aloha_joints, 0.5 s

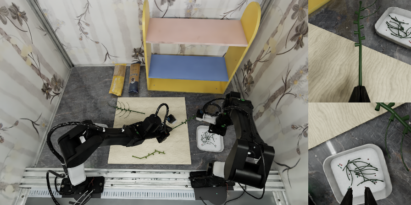R joints -18 76 54 -68 -15 -81, 210 -326 101, 6 25 -97, 89 -45 -6, 16. L joints -58 109 56 17 6 4, 240 -128 59, 32 -74 -59, -92 -39 -1, 4. Camera -123 -50 894, 54 0 -84, -4 -100 -3
[-1.014, 1.906, 0.971, 0.304, 0.097, 0.069, 0.04, -0.316, 1.333, 0.951, -1.193, -0.257, -1.408, 0.17]

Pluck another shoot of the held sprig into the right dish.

[-1.014, 1.906, 0.971, 0.304, 0.097, 0.069, 0.00, -0.056, 1.399, 1.029, -0.899, -0.230, -1.097, 0.18]
